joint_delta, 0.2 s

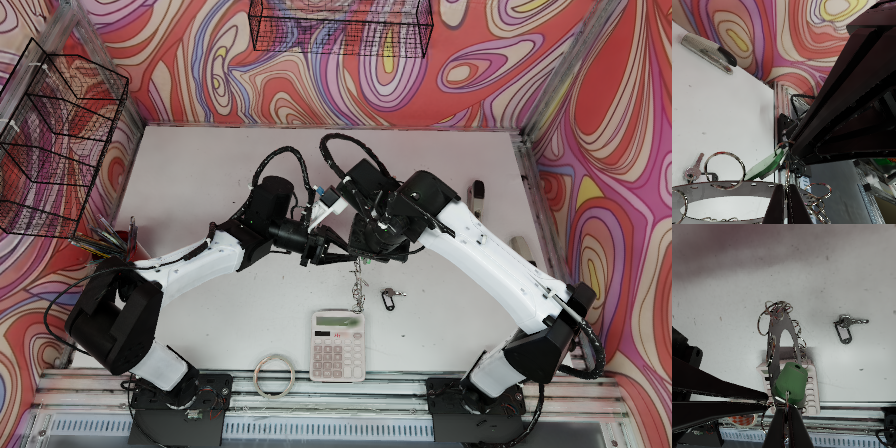R joints 49 92 99 -82 3 58, 221 -70 240, 19 16 -97, -16 -97 -19, 2. L joints -34 90 53 8 66 -16, 223 -37 216, -23 -95 -19, -74 5 67, 1. Camera -123 -5 932, 50 0 -87, 1 -100 1

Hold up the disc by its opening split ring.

R495488484500502496498 L504457472515478381499
